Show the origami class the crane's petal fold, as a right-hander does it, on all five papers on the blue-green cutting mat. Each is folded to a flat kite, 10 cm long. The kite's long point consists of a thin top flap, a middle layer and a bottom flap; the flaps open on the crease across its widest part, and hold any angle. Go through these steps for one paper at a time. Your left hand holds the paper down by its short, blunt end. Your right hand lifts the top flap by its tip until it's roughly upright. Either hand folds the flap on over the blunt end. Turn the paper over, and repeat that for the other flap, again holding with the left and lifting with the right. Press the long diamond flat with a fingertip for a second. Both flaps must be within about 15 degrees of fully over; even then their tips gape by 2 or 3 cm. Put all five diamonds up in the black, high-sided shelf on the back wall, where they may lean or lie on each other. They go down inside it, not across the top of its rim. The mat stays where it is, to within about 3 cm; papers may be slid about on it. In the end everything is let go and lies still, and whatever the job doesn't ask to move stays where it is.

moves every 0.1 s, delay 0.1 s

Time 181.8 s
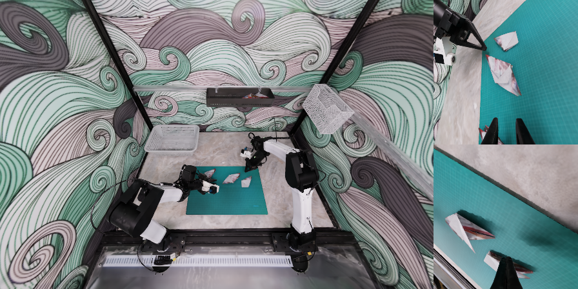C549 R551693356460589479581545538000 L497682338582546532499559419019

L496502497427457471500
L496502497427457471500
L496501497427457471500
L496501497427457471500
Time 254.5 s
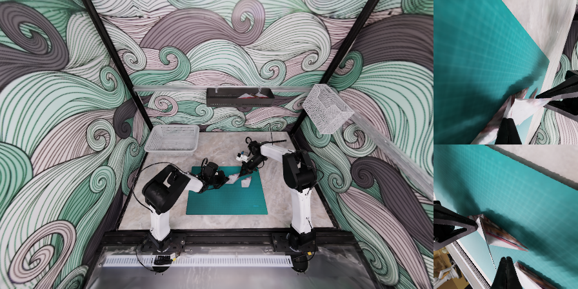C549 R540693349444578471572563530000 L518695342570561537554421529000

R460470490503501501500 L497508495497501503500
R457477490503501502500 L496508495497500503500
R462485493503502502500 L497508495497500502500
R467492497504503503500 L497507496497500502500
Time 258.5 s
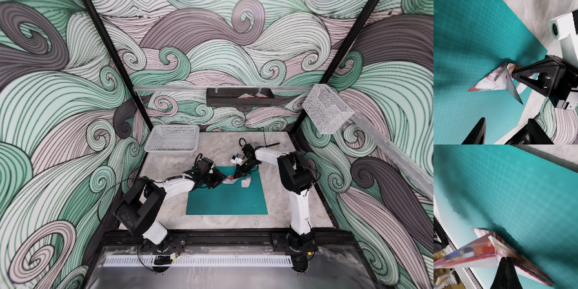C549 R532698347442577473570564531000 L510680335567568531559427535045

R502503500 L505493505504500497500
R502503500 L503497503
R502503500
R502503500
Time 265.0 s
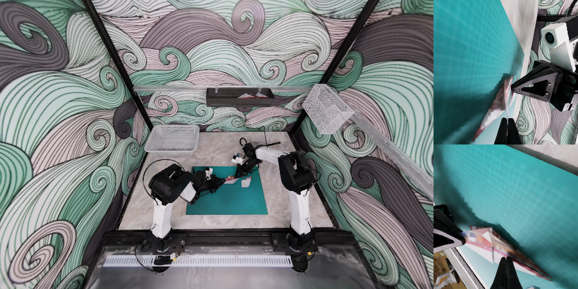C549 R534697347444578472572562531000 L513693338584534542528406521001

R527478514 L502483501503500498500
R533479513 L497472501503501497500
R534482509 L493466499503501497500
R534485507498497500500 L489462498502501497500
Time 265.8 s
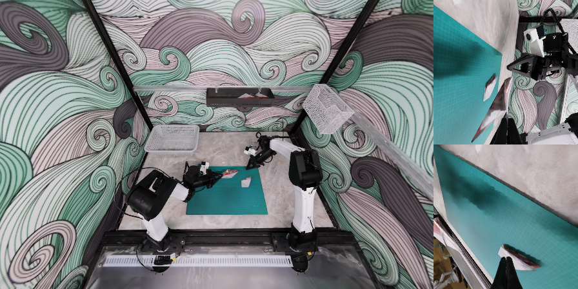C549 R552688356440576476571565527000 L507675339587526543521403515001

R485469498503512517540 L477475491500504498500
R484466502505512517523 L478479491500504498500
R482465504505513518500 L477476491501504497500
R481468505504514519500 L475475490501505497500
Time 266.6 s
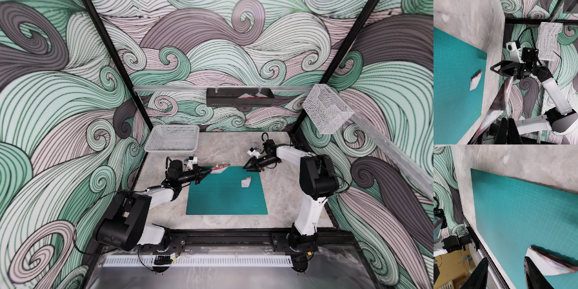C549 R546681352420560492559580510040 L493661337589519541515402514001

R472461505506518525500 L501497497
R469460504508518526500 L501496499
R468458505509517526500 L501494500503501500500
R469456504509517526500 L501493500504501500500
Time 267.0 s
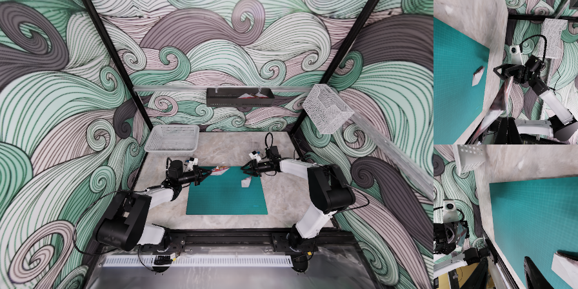C549 R539679348412546509546589497040 L493662336590521539516403516001

R470453504510518527500 L501493501503500500500
R473454503511518526500 L501494501
R477454502512518524500 L500497501
R481454503513517521500 L500499501
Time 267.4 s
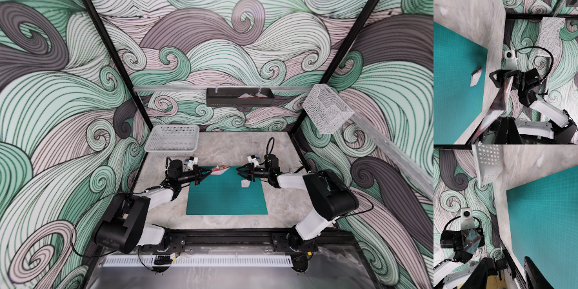C549 R531676345407530522529595490040 L493661336590520539516402513001

R488458506512513517500
R493465505511511514500
R495473502509510512500
R494481496507509511500
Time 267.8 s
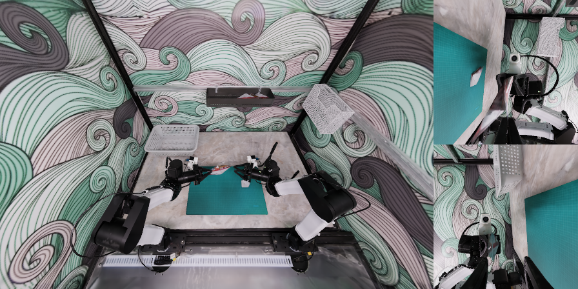C549 R526669345408517535515599493040 L493661336590520539516402513001

R494484494506508511500
R495483494506508511500
R496481495506508511500
R497481496507506509500
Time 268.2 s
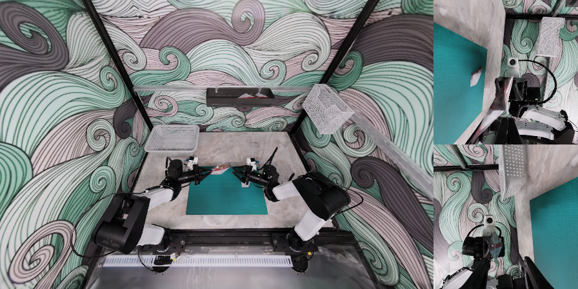C549 R523669343409512540509599492040 L493661336590520539516402513001

R499482498507505508500
R501484499506504506500
R501486498505502505500
R501487496505501504500
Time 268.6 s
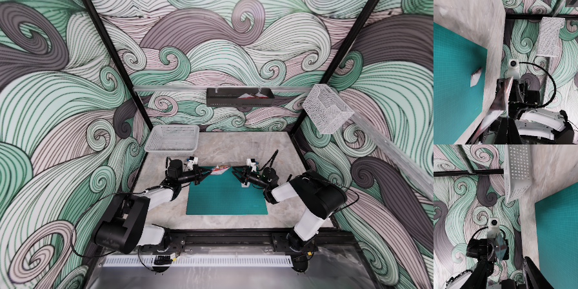C549 R523668343411508544505600494040 L493661336590520539516402513001

R500487496505501504500
R500488496505501504500
R499488498504500503500
R500490499504500502500
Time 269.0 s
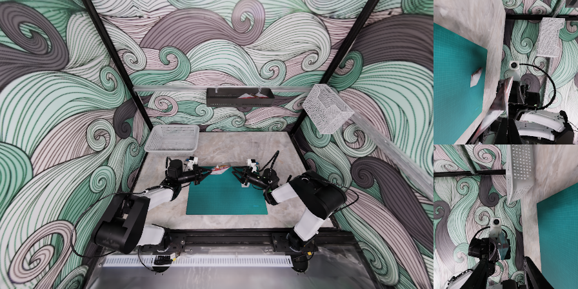C549 R523666343411505545503600495040 L493661336590520539516402513001

R500494500
R500495500
R500497500
hold
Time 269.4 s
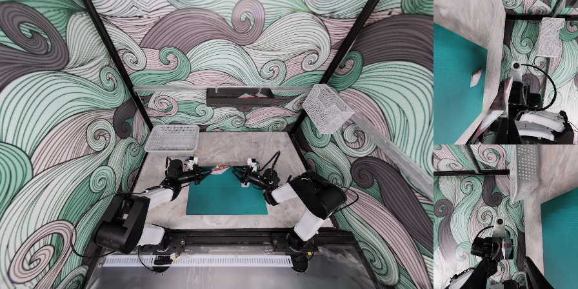C549 R522665343411503545502600498040 L493661336590520539516402513001

hold
R492498505
R483497509
R475496514500500500495
R472499517499500500495
R482508514496501498490
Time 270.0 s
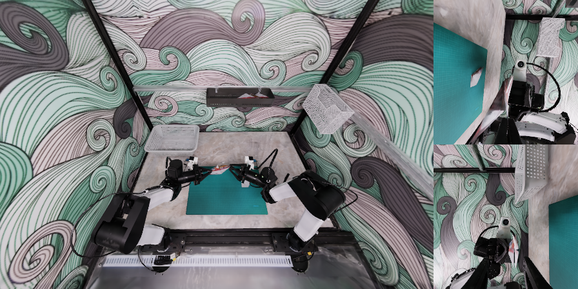C549 R517661344410499544500600502037 L493661336590520539516402513001

R492515510495501497490
R498515506495502497490
R499513505496501498490
R498512505496501498490
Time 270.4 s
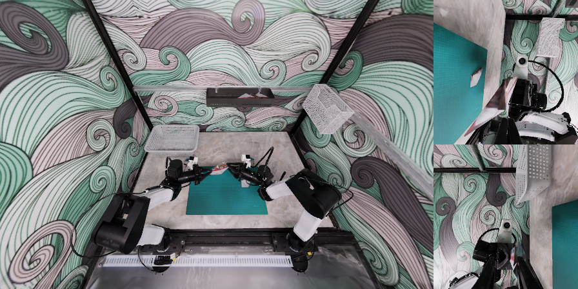C549 R514661346410499545500600501023 L493661336590520539516402513001

R498512504496500498490
R498510504497500498492
R499505502498500499494
R500502501499500500495
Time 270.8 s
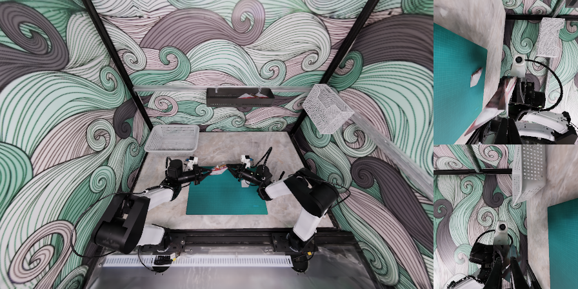C549 R514663347411502545502600499008 L493661336590520539516402513001

R500501501500500500495
R500498500
R500495500
R500496500 L500502499
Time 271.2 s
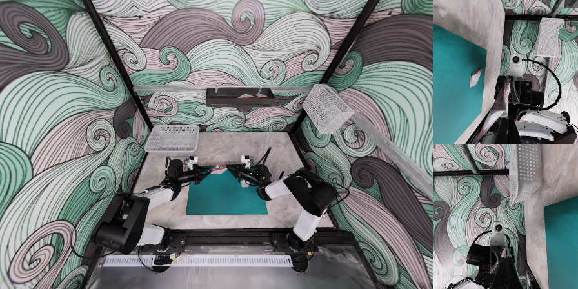C549 R514665347411504545503600497000 L493660336590520539516402513001

R500496500 L500502499
R500496500501500501505 L500502500500500500514
R500496500 L500502500500500500511
R500496500 L500502499500500500507
hold
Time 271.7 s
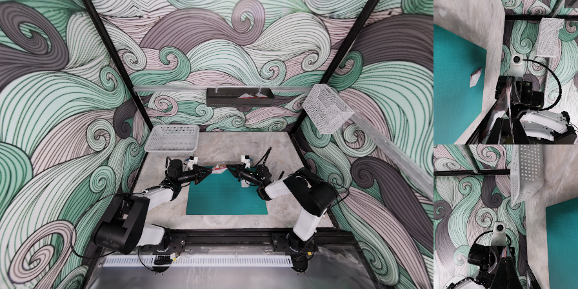C549 R514664347411503545502600498000 L493660336590520539516402513012

hold
hold
L490502496
L481502492
L473501489
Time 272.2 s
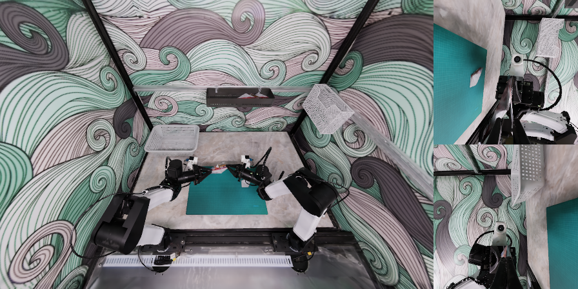C549 R514664347411503545502600498000 L492661336590519540515402513012

L470500486
L471502483499503500500
L473503481499504500500
R510490506500503500500 L483504483498505500500
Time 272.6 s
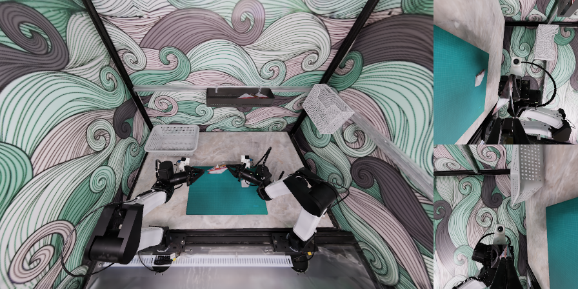C549 R514664347411503545502600497001 L481660335588519543515402512012

R521481513501507500500 L494503485498505500500
R528475517500509500500 L501503488498505499500
R532475521499511499500 L515507491497501502500
R530480523497511498500 L529511492496498504500
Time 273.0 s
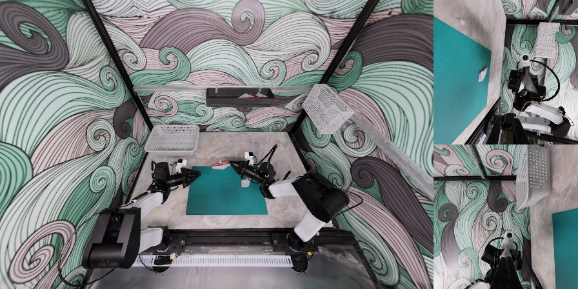C549 R519656350413500550500600501001 L478661332589519541515402513012

R527483524496511498500 L539514494495494507500
R527482526496512498500 L538514500495490508495
R527482527496512498500 L534514507496486508495
R526481527496512498500 L530515510496485508495
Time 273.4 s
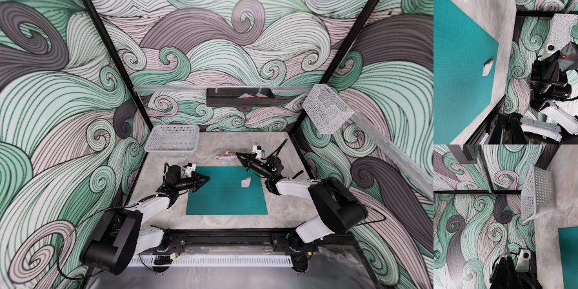C549 R527647358419499559500600501001 L492665328588528539522404518007

R526480528496512498500 L529518511496485508495
R526479528496513498500 L528520512495484508500
R525480527496512498500 L528516514496485508500
R525478527496513498500 L529511516498485507500
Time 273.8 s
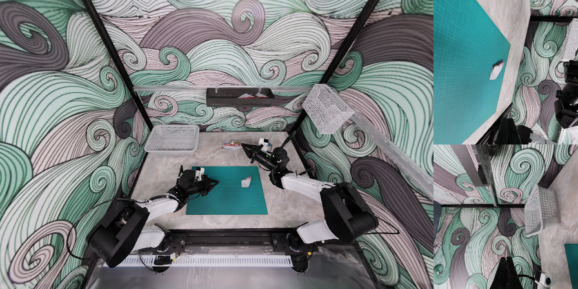C549 R534637366427499568500600501001 L503673326581539543530408526000

R525478527496513498500 L529508517499485506500
R525478527496513498500 L528510515498486506500
R525476527496513499500 L526512514498486506500
R525476527496513499500 L525512514498487506500
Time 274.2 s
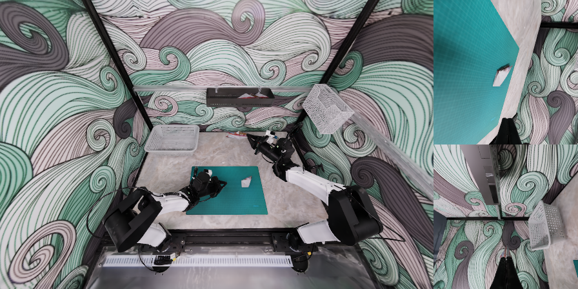C549 R540628374435500576500600500001 L514677327574547548535412531000

R524476527496513499500 L524513512497487506500
R523476527496513499500 L523515511496488506500
R522477528495513499500 L521517509496489506500
R521481529495513498500 L519518508496490507500
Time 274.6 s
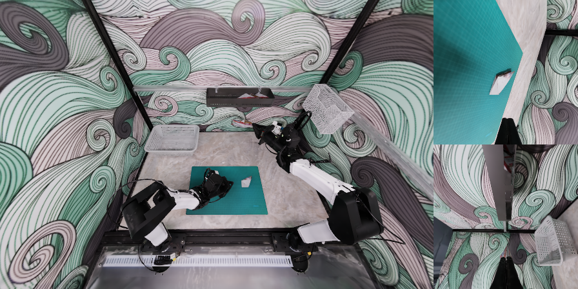C549 R546615382444498583499600502001 L524680329568551553537414535000

R520484531494513498500 L518519506496490507500
R518489533492514498500 L518518506496490507500
R517490533492514498500 L516518505496491507500
R514500525492511498500 L508514505496493506500
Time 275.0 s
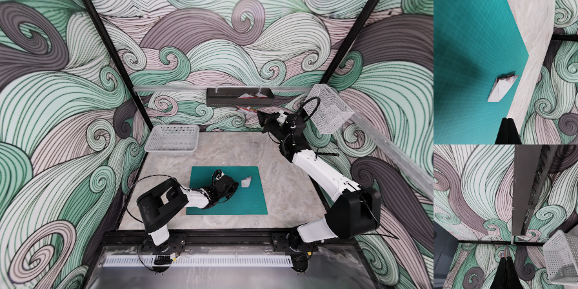C549 R550601390453496588499600504001 L532685330562555556538417540000

R511502521492510498500 L505513504497493506500
R508504520492509498500 L503512504497494506500
R506501521493508498500 L505513502497495506500
R505501519494508498500 L505512501497496505500
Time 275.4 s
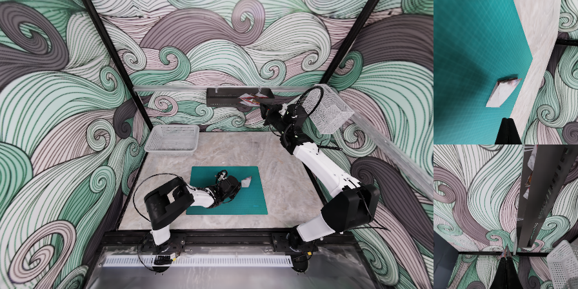C549 R553595395461498592499600502001 L535686331558558557539419543000

R504505516494507498500 L503512501497496505500
R502508515494505498500 L502511501498496504500
R500509514495504498500 L502510501498497504500
R499512512495503498500 L501508501498497504500
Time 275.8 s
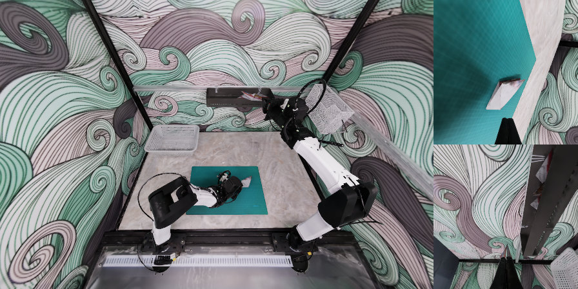C549 R554590398467498594499600501001 L537688331556560557539420545000

R498514510495502498500 L503508502498497504500
R498515509495502498500 L504509501498497504500
R498514508496501498500 L505512501498497505500
R498514508496501499500 L504512500498497505500
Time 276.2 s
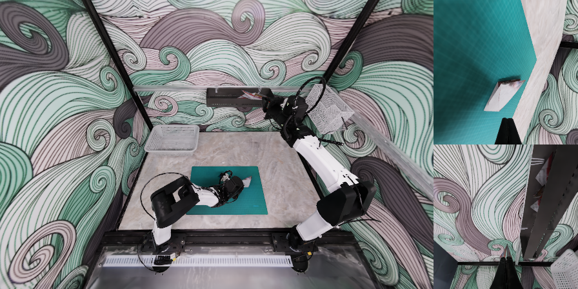C549 R554590398468500595500600500001 L539689331555560558539420546000

R497514508497501499500 L501510501498497505500
R498512507497501499500 L499508501498497504500
R499508504 L498507501499497504500
R500502501 L498507500499498503500
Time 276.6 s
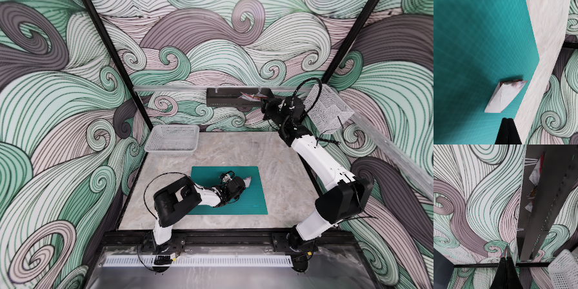C549 R554594400469503595500600497001 L540690331554562558540421547000

R501497499 L498507500499498503500
R501497499 L498506500499499503500
R500497499 L499504500
R500497499
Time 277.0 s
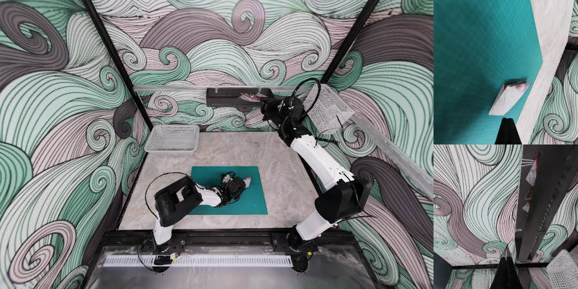C549 R554594401469504595501600496001 L540691331551563558541423548000

R500497499
R500497499
R500498499
R500498499
R500498499
R500498499
R500498499
R500498499
R500498499
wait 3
R500498499
hold
hold
R496499514501500498500
R491500528502500495500
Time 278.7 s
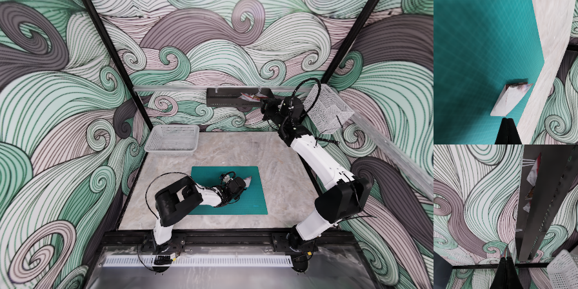C549 R554593401469503595501600497001 L539691331551564558542423548000

R488503541502500494500
R486518548498500492500
R486528551496500491500
R486528548496500491500
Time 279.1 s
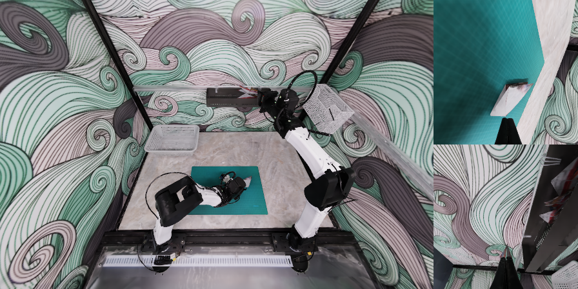C549 R550589411469497595505600504001 L539691331551564558542423548000

R490525533495500493500
R492525528495500493500
R493524525495500494500
R493523527496501494500
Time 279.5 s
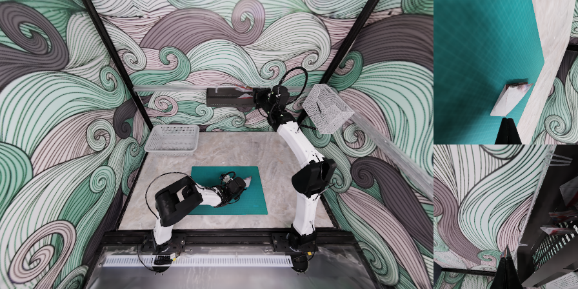C549 R547590422469498595511599506001 L539691331551564558542423548000

R493529527494501495500
R493533524493500495500
R494533521492500495500
R495531518493500496500
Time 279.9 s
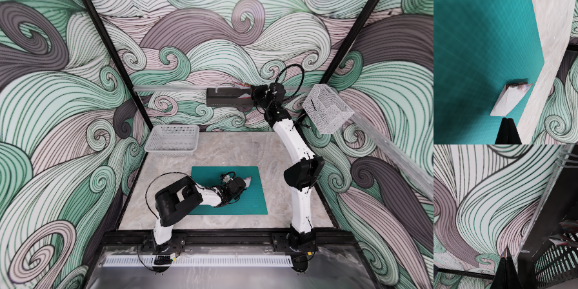C549 R545590427469496595514599508001 L539691331551564558542423548000

R496528517493500496500
R496529514493500497500
R496532513494500494500
R497537513494500491500
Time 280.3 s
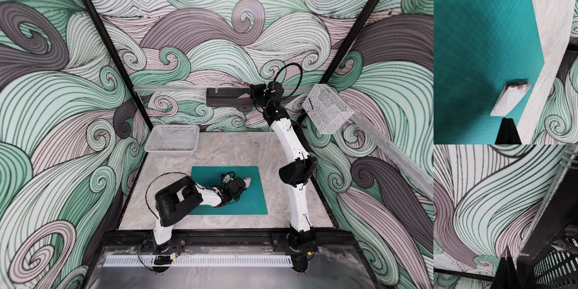C549 R545590430469496595516598509001 L539691331551564558542423548000

R497536513494500491500
R497534512500501474500
R497533512506502457500
R497532511510502443500
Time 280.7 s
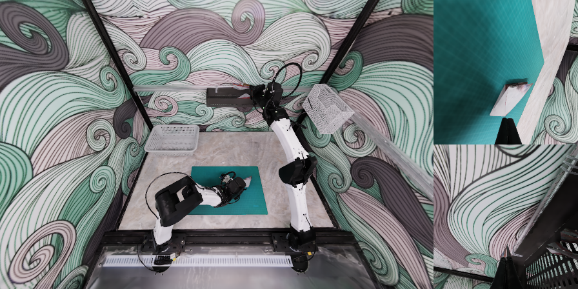C549 R545592430469497595529595512001 L539691331551564558542423548000

R497531511513502436500
R498528510508501451500
R498529510503501469500
R498528510499501483500
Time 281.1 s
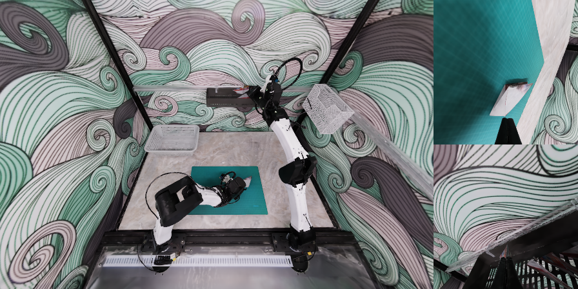C549 R547592431470498595571567524001 L540691331551564558542423548000

R498528510496500491500
R498526510496500495500
R498525509495500497500
R498524509495500499500
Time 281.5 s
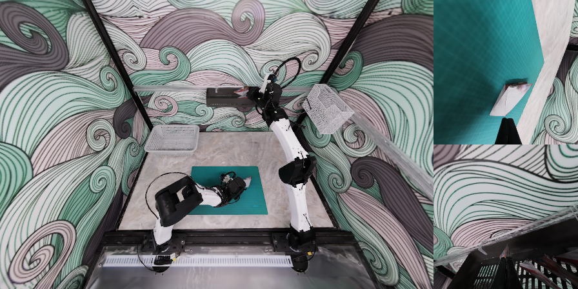C549 R547594432470499595577558525001 L540691331551564558542423548000

R499520507495500499500
R499514504496500500500
R500507501
hold
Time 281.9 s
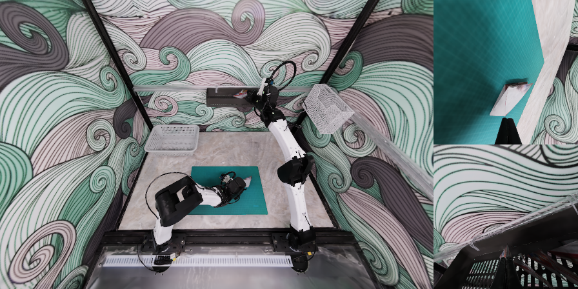C549 R547600434470504595578558522001 L540691331551564558542423548000

R501498499
R501498499
R501498499
R501498499
R500498499
R500498499
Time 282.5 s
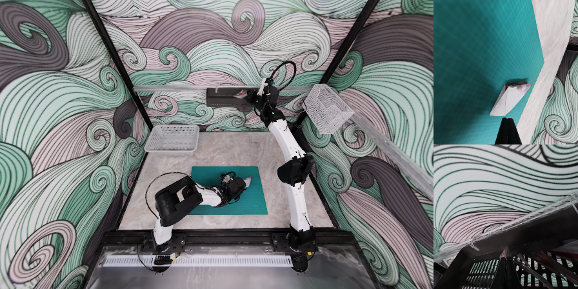C549 R547600434470504595578558522001 L540691331551564558542423548000

hold
R501498499
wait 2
R500498499
R500498499
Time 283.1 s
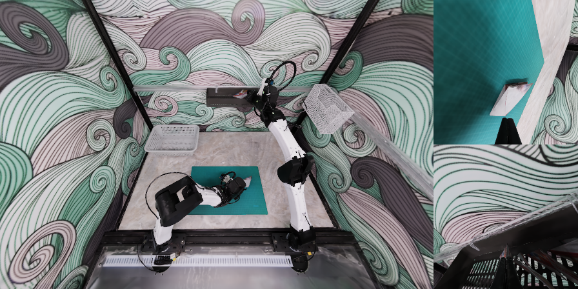C549 R547600434470504595578559522001 L540691331551564558542423548000

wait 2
R500498500
hold
R500498500501500500516
R500498500501500500516
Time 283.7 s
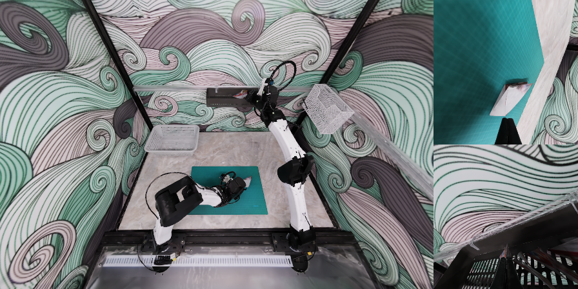C549 R547600434470504595578559522003 L540691331551564558542423548000

R501499500501500500511
R502503501
R501503501
R500503500
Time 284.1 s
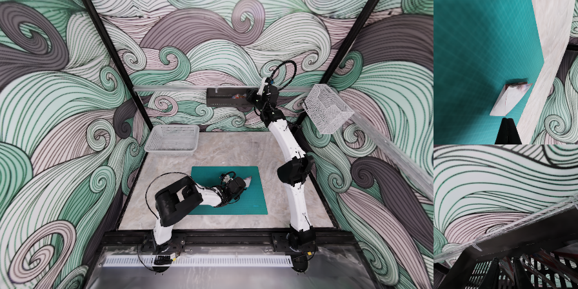C549 R546599433469503595577559523016 L540691331551564558542423548000

R505502486
R509500472
R508499474
R509489472
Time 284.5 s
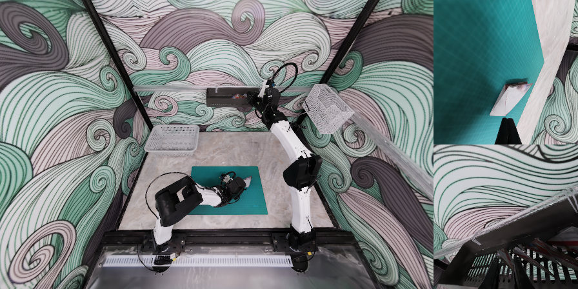C549 R547601428469506595578559521016 L540691331551564558542423548000

R511482469505500501500
R510480472505500501500
R511481468501496500500
R512479464500492499500
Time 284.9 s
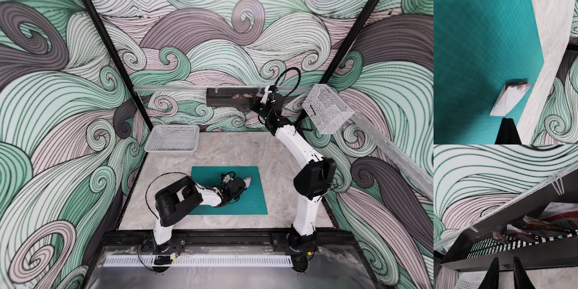C549 R550605420469511595579559518016 L540691331551564558542423548000

R514486460497490498500
R512492457495487497500
R508498457494485497500
R503507460492485496500
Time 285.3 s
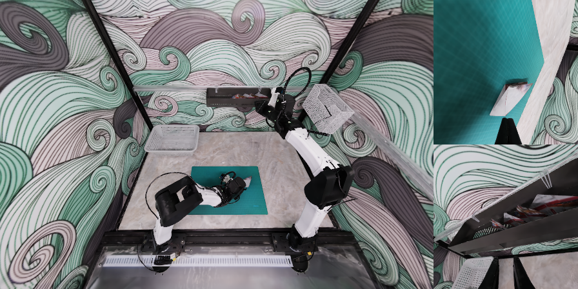C549 R556605409464518591578559520016 L540691331551564558542423548000

R502516462490484496500
R501520463490483495500
R501520464491484496500
R501520464491484496500
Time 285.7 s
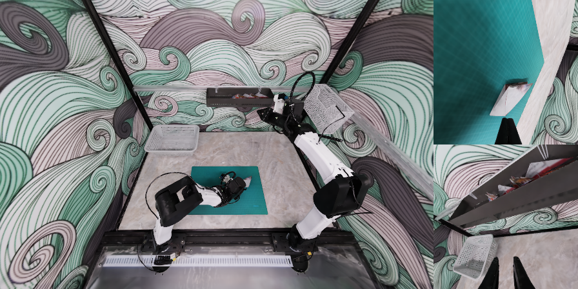C549 R559613399454531583578558521016 L540691331551564558542423548000

R500520464491483496500
R499517466492484496500
R499521467491483496500
R499524466490483496500
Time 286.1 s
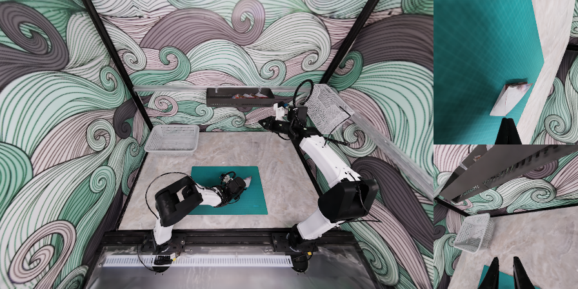C549 R561622390446544572578558524016 L540691331551564558542423548000

R499523468491483497500
R499526468491483497500
R499526468491483497500
R498525470491484497500
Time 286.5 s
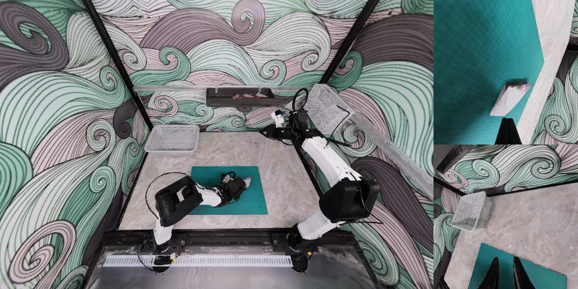C549 R562633382440555558577558526016 L540691331551564558542423548000

R498528471490484497495
R498533472489483498495
R498536475488484498493
R498543476486484498494
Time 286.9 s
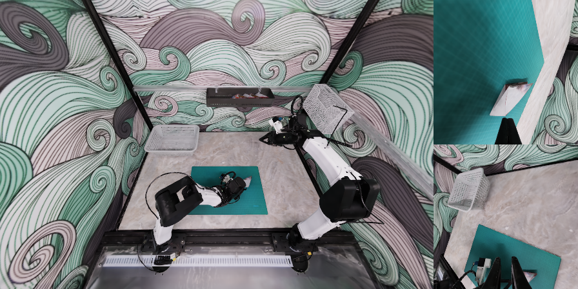C549 R563640374436563544577557531010 L540691331551564558542423548000

R498545475485484498495
R498541476486484498500
R498540476486484499500
R498540476486484499500
